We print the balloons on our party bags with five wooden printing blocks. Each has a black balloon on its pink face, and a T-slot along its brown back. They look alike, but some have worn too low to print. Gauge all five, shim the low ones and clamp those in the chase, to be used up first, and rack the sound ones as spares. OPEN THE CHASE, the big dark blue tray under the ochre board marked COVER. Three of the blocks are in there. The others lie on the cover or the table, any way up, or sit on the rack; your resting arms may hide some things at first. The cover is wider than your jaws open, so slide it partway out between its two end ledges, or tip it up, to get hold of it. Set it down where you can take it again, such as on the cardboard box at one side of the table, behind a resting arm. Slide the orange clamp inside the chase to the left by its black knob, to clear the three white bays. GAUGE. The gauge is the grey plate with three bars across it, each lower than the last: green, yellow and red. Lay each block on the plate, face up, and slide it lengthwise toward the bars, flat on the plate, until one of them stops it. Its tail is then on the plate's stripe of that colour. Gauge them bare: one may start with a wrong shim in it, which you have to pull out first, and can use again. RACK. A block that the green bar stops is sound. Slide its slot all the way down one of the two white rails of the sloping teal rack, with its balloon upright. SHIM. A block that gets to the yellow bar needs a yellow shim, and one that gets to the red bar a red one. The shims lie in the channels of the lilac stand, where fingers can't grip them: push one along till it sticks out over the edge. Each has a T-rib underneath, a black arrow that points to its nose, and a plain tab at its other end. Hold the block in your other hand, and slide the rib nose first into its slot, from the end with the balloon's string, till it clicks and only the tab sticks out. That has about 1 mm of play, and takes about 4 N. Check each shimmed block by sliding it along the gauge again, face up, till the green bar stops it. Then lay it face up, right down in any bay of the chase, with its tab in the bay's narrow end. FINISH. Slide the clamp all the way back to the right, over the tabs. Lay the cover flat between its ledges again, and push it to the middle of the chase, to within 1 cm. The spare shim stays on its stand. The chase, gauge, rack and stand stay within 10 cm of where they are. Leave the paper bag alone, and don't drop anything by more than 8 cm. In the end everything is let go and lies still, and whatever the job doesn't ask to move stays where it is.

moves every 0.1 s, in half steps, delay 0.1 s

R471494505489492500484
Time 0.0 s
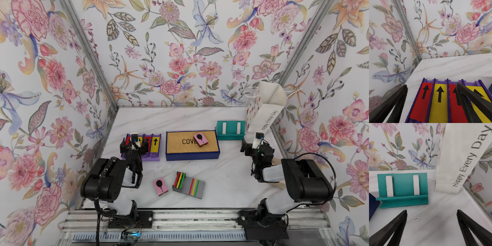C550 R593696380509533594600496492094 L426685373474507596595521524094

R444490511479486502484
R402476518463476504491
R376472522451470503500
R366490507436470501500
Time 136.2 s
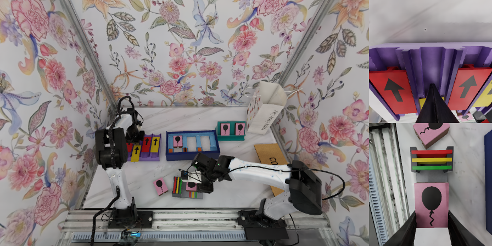C550 R512703315471596500508502600054 L426710380505600500600495500000

L498452496
L498440496
L497430503
L499442472510502501540
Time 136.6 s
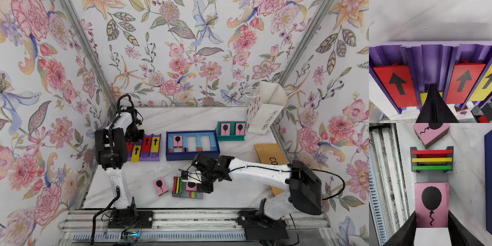C550 R512703315471596500508502600054 L426707380505600499600495500000

L500450438514502502540
L501454392521502501540
L501452378531502502523
L498462390536502503515
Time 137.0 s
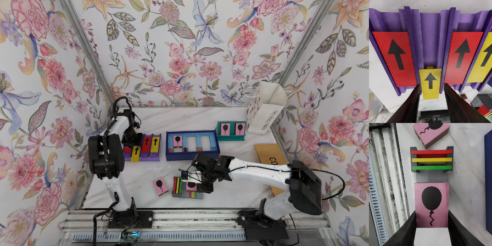C550 R512703315471596500508502600054 L426701366505600500600495501052

L498474408537502501500
L498500455528504502500
L501522487521504501500
L503520514516504501500
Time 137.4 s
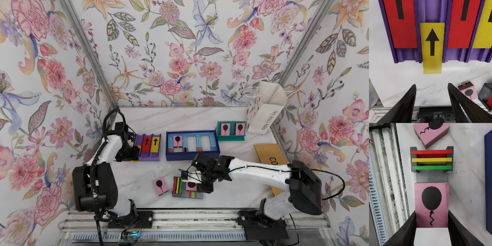C550 R512703315471596500508502600054 L425698348503599511600497501061

L504512517513504501500
L504500517511504500500
L505500513508504500500
L506500508507504498500
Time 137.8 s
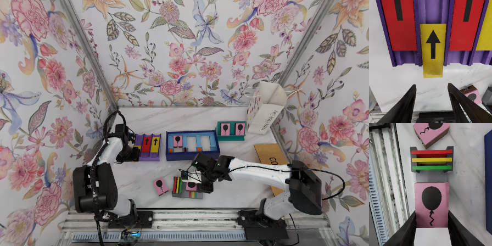C550 R512703315471596500508502600054 L425700349503599514600497501061

L505500507507504498500
L504502504506504500500
L506500503
L503496503
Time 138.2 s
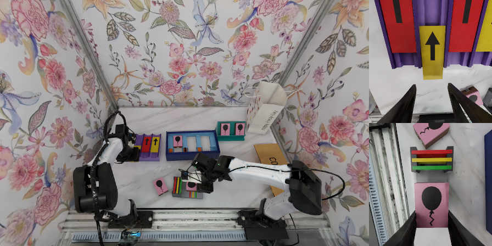C550 R512703315471596500508502600054 L425701350503599516600497500061

L501494501
L501494501
hold
hold
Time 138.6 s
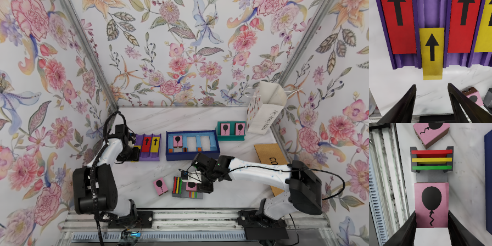C550 R512703315471596500508502600054 L425701350503598518600497500061

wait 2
L501508501
L502514504
L502526507499498499500
L503536511
L505542513
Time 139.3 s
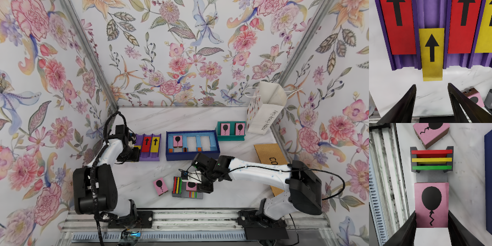C550 R512703315471596500508502600054 L425702351503598518600497499061

L505542515
L503534514
L502528513501496499500
L502520510
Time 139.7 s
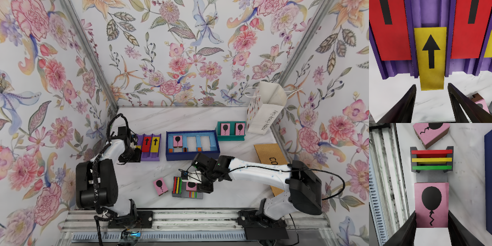C550 R512703315471596500508502600054 L425707352503598518600497499061

L502516507
L502512504
L501512501
L501512499
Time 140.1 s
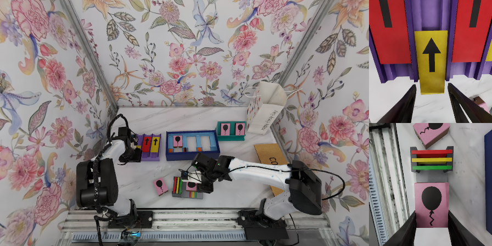C550 R512703315471596500508502600054 L425708353503598519600497500061

L501512499
L501510499
L501506499
hold
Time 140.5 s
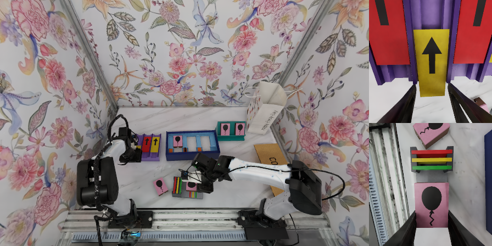C550 R512703315471596500508502600054 L426709353503598518600496500061

hold
hold
R491492516493514510490 L500500500500500500469
R482482532490528520490 L500500500500500500469
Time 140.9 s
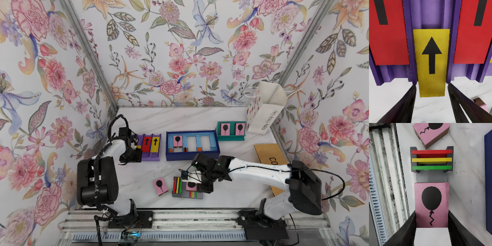C550 R512703315471596500508502600054 L426709353503598518600496501054

R468468555477548536490 L500500500500500500483
R455454567471560549490 L500500500500502500487
R445442577464566560490 L500500500500502500487
R440432580460568567490 L500500500500502500487
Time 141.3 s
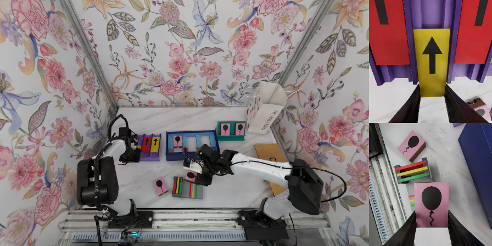C550 R510700325458591502532513594054 L426709353503598518600497501043

R437426583455566570490 L500478500
R436422588452562573490 L500454500
R437416595449556576490 L520424505511494494490
R439404602448552580490 L539396511523488486490
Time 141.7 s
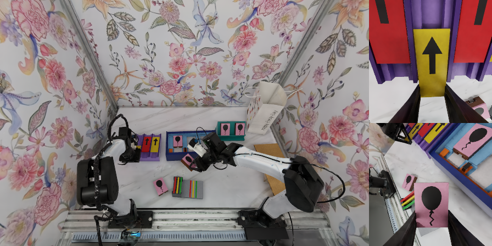C550 R504693340435575505555543571054 L426708353503599517600496501043

R442388610447546584490 L578392515544476470490
R441372617448542588490 L603398518556466457490
R444356625449534591490 L622412515557462441490
R450344631449526594490 L628418515552462428490
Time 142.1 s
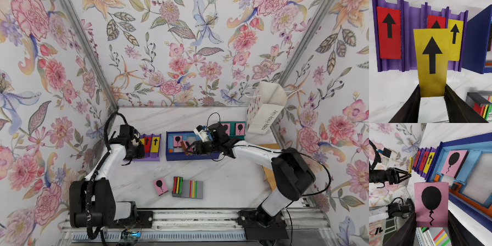C550 R500685358415552510552578536054 L438694353514592537598482507043

R461342628451514591490 L627410522549466417490
R472344619454506585490 L628400523547470410490
R480360590465496571490 L630390519540480404490
R486374566474492558490 L631382514535488399490
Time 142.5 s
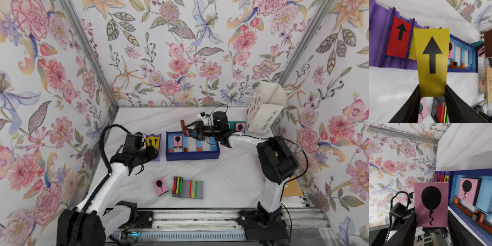C550 R496671381403520515520598503054 L459687351538573557584446512043

R489402530489490539490 L626374508528498396490
R490426507498490526490 L626370499523506396490
R493444496505492515490 L621362489515514395490
R494456497509494511490 L619356480513522395490
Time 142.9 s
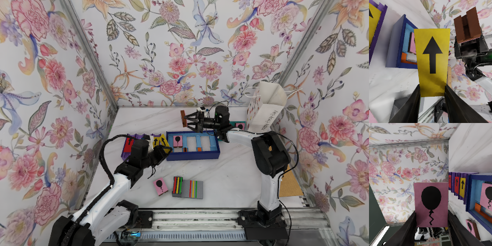C550 R495662387401505513503600491054 L479678349566544561550414508043

R494460500512496508490 L614362491510526406490
R494462500512496508490 L615372502506528416490
R496468502512496505490 L586394530509518440490
R497480500507498504490 L559404549517508458490
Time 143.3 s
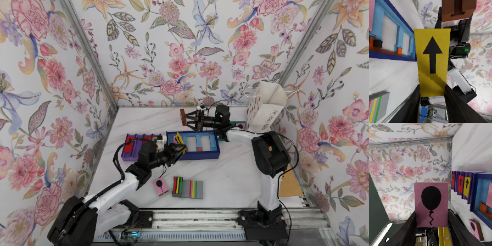C550 R494659387401501511501600493054 L498670347585518550515402511043

R499494499 L528400553523500469490
L510404548527498476490
R500506500 L500420530525498482490
R500506500 L495436520521498486490
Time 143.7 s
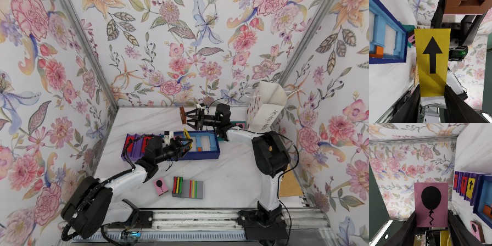C550 R494656387401499510499600496054 L504665353587509548505401510043

R500506500 L496444513518498489490
R500506500 L498446511517498491490
R500506500 L496448513517498491490
R500506500 L496448513517498491490
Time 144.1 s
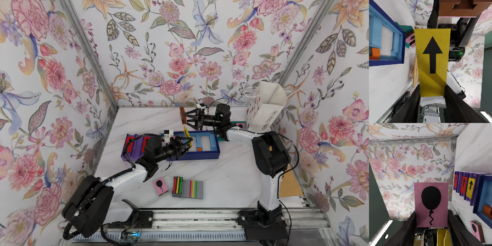C550 R494656387401499510499600496054 L504664353588507548503400509043

R500506500 L498452511514498491490
R500506500 L499468504510498495490
R500506500 L499484501
R500506500 L499494499
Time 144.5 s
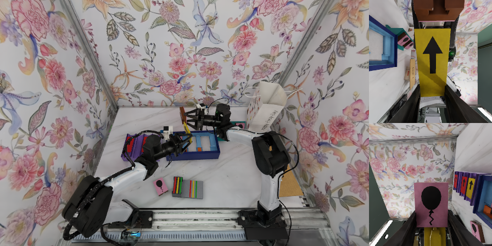C550 R494656387401499510499600496054 L504659355587501549500400503043

R501506501 L499496499
R500504500 L499496499
R500504500
hold
hold
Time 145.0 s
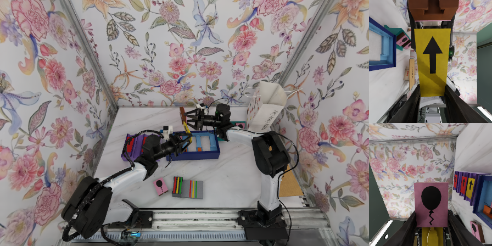C550 R494656387401499510499600496054 L504658355587500549499400502043

L501504501
L501504501
L500504500
L500504500
